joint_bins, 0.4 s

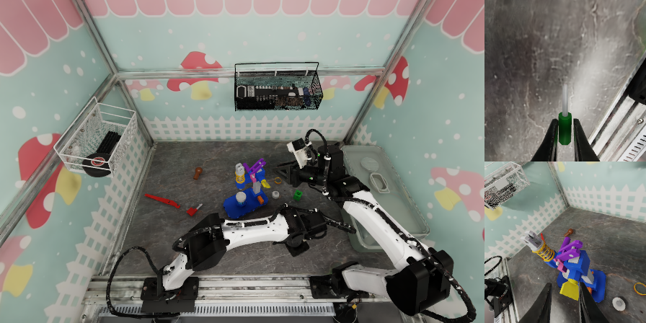R joints 19 73 63 -18 -37 8, 327 -87 291, 48 79 -37, 70 -60 -39, 27. L joints -75 124 105 -58 -1 -7, 133 -150 79, 9 -23 -97, -92 -40 1, 13. Camera -115 47 883, 63 -1 -78, -1 -100 0

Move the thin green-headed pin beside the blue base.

128 128 128 128 128 128 75 145 93 98 124 135 162 0
